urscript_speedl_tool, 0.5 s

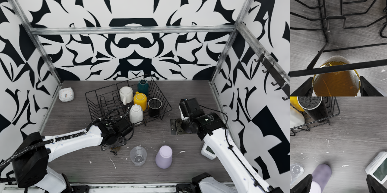R 176 672 365, -6 89 46, 99 0 13, 94. L -160 805 344, -9 95 31, 96 0 27, 72. Camera 889, 0 78 63, 100 0 0

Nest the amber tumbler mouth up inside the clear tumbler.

speedl(in_tool([0.038, 0.046, 0.003, -0.02, -0.06, 0.02]), a=5) # right
rq_move(4) # right
speedl(in_tool([-0.010, -0.021, -0.064, -0.01, 0.00, 0.00]), a=5) # left
rq_move(171) # left
